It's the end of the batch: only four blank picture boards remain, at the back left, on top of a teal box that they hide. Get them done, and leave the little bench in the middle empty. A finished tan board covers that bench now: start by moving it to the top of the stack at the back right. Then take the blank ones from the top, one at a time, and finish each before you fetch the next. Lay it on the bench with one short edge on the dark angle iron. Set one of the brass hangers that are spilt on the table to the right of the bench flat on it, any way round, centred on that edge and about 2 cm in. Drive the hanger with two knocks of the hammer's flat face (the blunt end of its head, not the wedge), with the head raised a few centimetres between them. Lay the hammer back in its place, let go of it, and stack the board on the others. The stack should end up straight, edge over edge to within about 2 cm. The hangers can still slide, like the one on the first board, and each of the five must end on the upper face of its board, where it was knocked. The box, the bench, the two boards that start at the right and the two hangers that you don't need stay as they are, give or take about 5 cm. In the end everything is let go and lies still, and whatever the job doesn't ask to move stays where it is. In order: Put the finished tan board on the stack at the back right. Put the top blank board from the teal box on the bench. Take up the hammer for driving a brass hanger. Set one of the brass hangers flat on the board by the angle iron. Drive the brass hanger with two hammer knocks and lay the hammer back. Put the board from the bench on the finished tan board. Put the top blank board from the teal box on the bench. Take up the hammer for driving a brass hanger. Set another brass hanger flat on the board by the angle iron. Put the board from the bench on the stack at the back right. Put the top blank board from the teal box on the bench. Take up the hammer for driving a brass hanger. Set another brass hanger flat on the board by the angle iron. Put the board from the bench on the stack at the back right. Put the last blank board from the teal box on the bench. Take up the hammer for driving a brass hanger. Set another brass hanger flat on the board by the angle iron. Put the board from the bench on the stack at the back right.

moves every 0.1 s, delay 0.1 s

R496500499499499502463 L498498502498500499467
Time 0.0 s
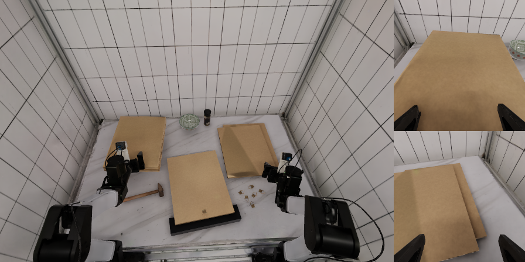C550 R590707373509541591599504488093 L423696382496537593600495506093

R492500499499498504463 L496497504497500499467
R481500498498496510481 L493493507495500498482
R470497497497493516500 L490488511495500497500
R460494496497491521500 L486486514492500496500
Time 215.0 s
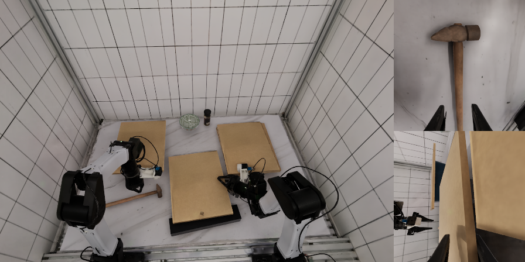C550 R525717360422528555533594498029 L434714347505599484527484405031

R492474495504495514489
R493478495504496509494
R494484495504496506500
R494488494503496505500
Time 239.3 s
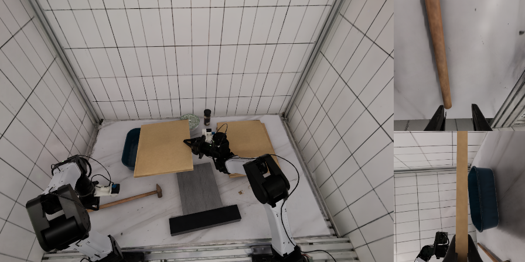C550 R486694396411511544508599492010 L394714329503599484526484405031

R537497481508492500490 L520500509
R536499480507492500490 L525500511
R535501477506491499490 L529500512500497499500
R534504475506491498490 L531500513500496498500
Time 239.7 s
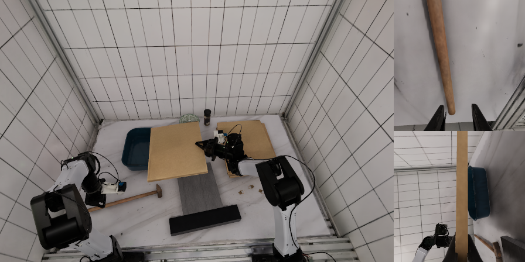C550 R500693392410512542510599492010 L400714332502599484524484404031

R530506475505491498490 L529500513500495498500
R527509470505491497490 L532500515500495498500
R525513465503491496490 L535500517500495499500
R518516469502492496490 L529500516500495499500
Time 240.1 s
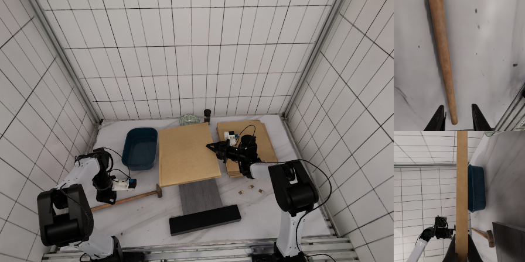C550 R513690385409512541512599497010 L412714336502599485523485404031

R512518465501492495490 L530501517499495498500
R509521463501494494490 L530501518499494498500
R506524466499494495490 L526501517499495499500
R505526468498495495490 L526501515499496498500
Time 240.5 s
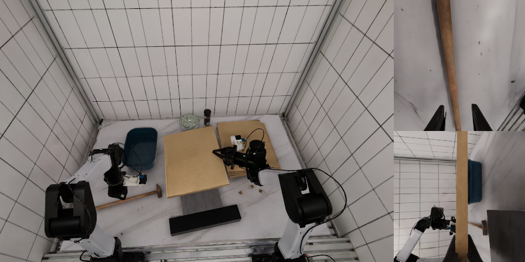C550 R518689375409515539516599501010 L422714341502599485523485404031

R503525474498496495490 L522501513499495499500
R504526475497497495490 L521501512499496499500
R503525478497497495490 L519501511499496499500
R502525483497498496490 L515501510498496499500
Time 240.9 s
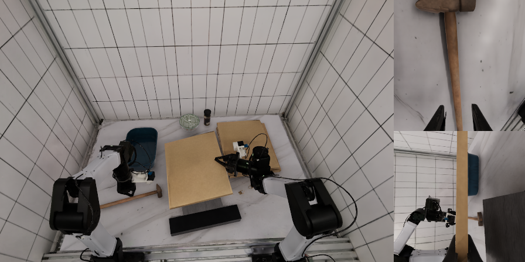C550 R519690368409517539520598503010 L428714344503599485525485404031

R501525488496498497490 L510502508498497499500
R500525489495498497490 L509502507498497499500
R500524490495498497490 L509502505498498499500
R500523488496497497490 L510501506
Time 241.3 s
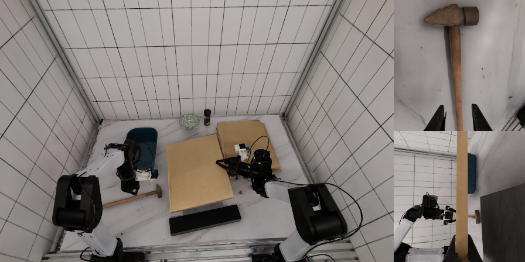C550 R521691365410519540522597503010 L431714345503599485526485405031

R500523487496497497490 L510502507
R500523487496497497490 L510502507498498499500
R500523489495497498490 L507502505498498499500
R499523492495497498490 L505502504498498499500
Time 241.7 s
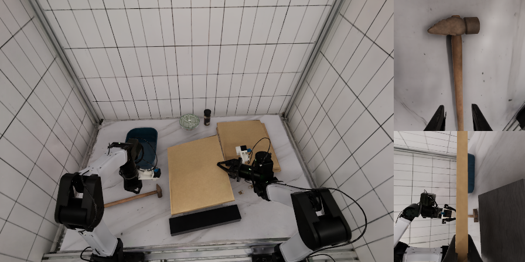C550 R521691363411520541524597504010 L433714346503599485526485405031

R498522495495497499490 L503502503
R498522495495496499490 L503502503
R498522495495496499490 L503502503
R497521495495496499490 L503502503
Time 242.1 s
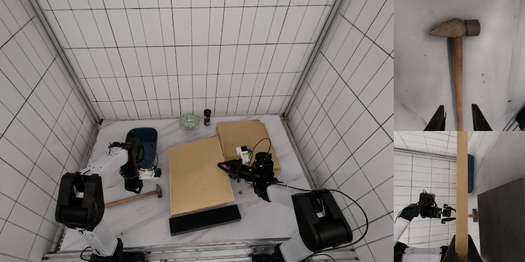C550 R522691363411520542524597504010 L433714347503599485527485405031

R496521494495496499490 L502501502
R497519495495496499490
R498516496496497500490
R498508497498498500490
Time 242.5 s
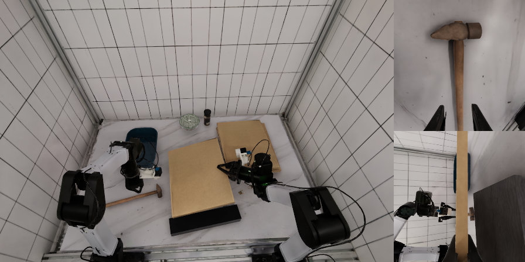C550 R522695362411523540526597502010 L434714347504599484527484405031

R498501498
R499496499
R499496500
R499496500
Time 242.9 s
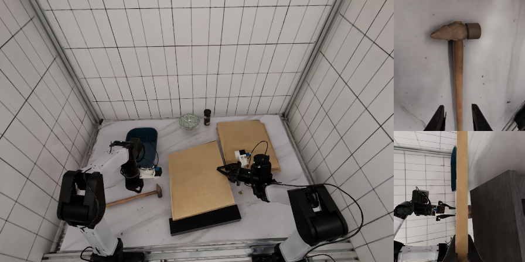C550 R521697361411524538526597500010 L434714347504599484527483405031

R500496501
R500496502
R500497501
R500497501
R500497501
R500498501
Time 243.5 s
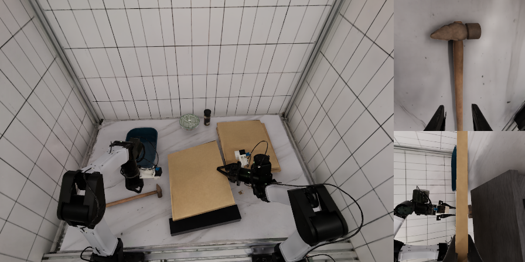C550 R521697361411524538526597500010 L434714347504599484527483405031

R500498501
R500498501
R500500500
R501501500500499501490
R502506499
R502511497500497501490
R502517495499496501490
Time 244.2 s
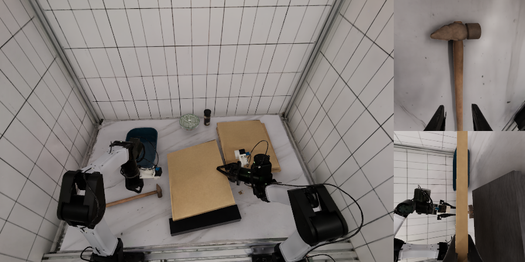C550 R521696361410522538525597503010 L434714347504599484527483405031

R503524494497496501490
R504527494497497500490
R503527494497498500490
R503527495
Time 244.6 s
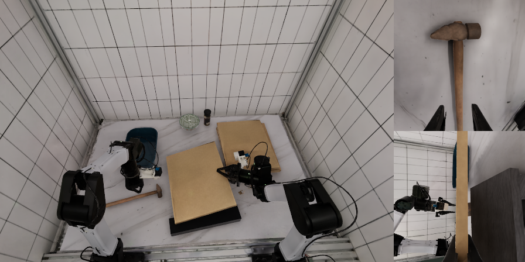C550 R521700361408521534523597504010 L434714347504599484527483405031

R502527496
R502524496
R502521496
R502515496498500500506
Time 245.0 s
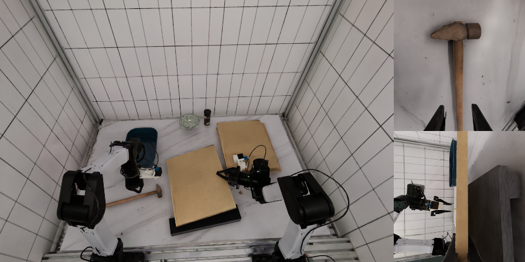C550 R521706361408520533523597504010 L434714347504599484527483405031

R502511496
R502511496497500499500
R503512495496500499500
R503513495495500499500
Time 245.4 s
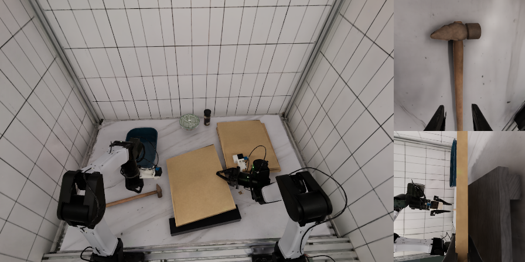C550 R521706361408519534522597507010 L434714347504599484527483405031

R503513495495500499514
R502512496495500499500
R502513497495501498495
R502515498495502498486
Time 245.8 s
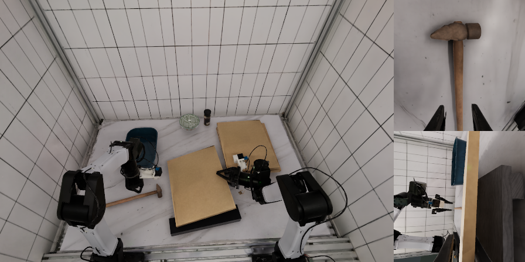C550 R521705360407518532521597507021 L434714347504599484527483405031

R502514498495502498492
R501511498496502498500
R501505500
R501503501
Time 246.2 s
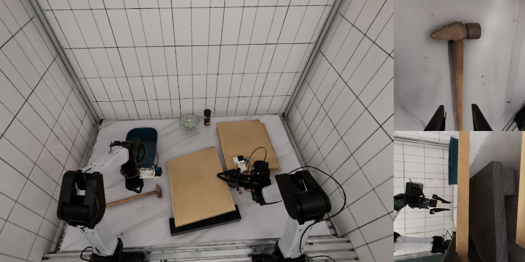C550 R522708359407520532522598503011 L434714347504599484527483405031

R501506501500501495538
R501508501502501491538
R502513501505501484520
R502512502508500479500
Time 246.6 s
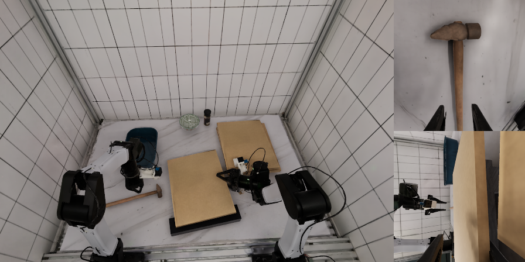C550 R523712359409526533529596502048 L434714347504599484527483405031

R501513503509500475500
R501516503509500472500
R503516503509500472500
R505514503509499473500
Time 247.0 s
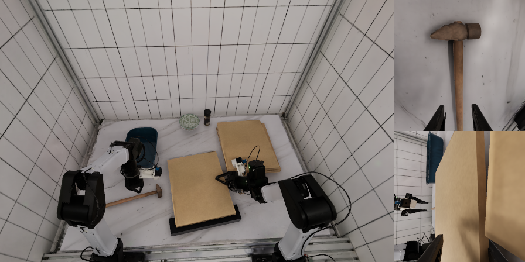C550 R523716358416542534548588508048 L434714347504599484527483405031

R512501504508499480500
R519492504506500485500
R525484503503501491500
R527479502501501494500
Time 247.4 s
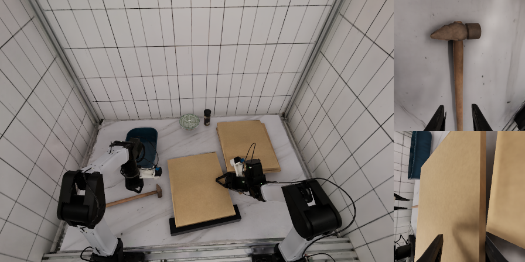C550 R525717358424554536562577516048 L434714347504599484527483405031

R525481492500501496500
R520488477497499497500
R515499474490505496493
R513509476484511493493
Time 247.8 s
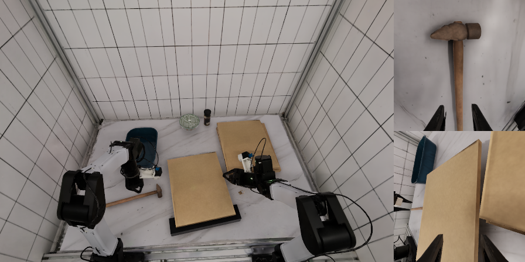C550 R532708359426553542564574520047 L434714347504599484527483405031

R513515482480517491500
R516517486477522489500
R517515487477524489500
R518512489478526488500
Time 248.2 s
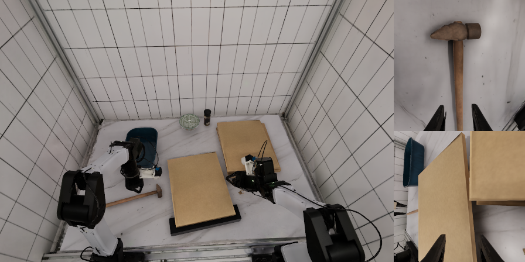C550 R535709355435563543571571504042 L434714347504599484527483405031

R519508492479527488500
R520506493480527487500
R521506492480527487500
R522507490479527487500
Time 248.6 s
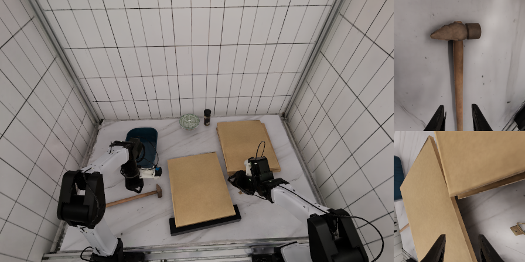C550 R538711354451575544575562478042 L434714347504599484527483405031

R523508488479527487500
R523509487479527486500
R523513485478527486500
R524515483477527485500
